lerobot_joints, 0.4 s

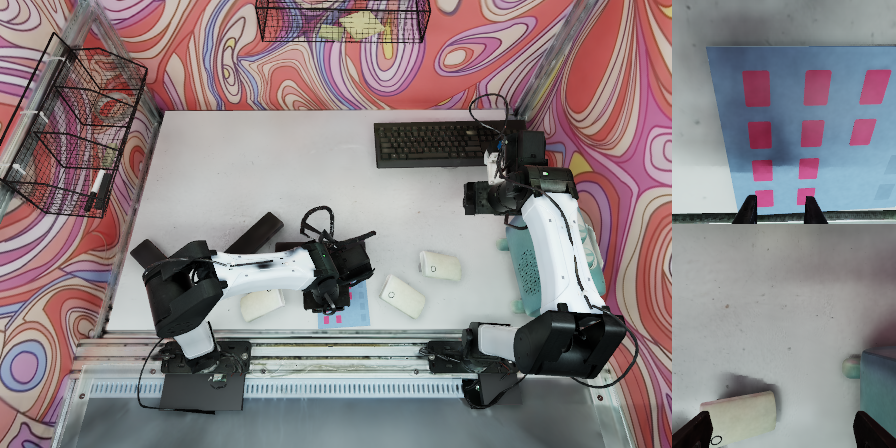R joints -4 75 73 -65 -2 -4, 293 -321 209, 40 0 -92, 0 -100 0, 80. L joints -67 99 61 -49 3 -70, 115 22 37, -3 -6 -100, 7 -100 6, 25. Camera -142 -2 945, 46 1 -89, 0 -100 -1
{"right_j1.pos": -3.6, "right_j2.pos": 74.6, "right_j3.pos": 72.9, "right_j4.pos": -64.8, "right_j5.pos": -1.5, "right_j6.pos": -4.2, "right_grip.pos": 87, "left_j1.pos": -66.7, "left_j2.pos": 99.5, "left_j3.pos": 61.1, "left_j4.pos": -48.8, "left_j5.pos": 2.9, "left_j6.pos": -69.6, "left_grip.pos": 27}

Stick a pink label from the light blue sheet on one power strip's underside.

{"right_j1.pos": -3.6, "right_j2.pos": 74.6, "right_j3.pos": 72.9, "right_j4.pos": -64.8, "right_j5.pos": -1.5, "right_j6.pos": -4.2, "right_grip.pos": 87, "left_j1.pos": -67.3, "left_j2.pos": 100.9, "left_j3.pos": 60.0, "left_j4.pos": -49.0, "left_j5.pos": 0.1, "left_j6.pos": -71.2, "left_grip.pos": 26}
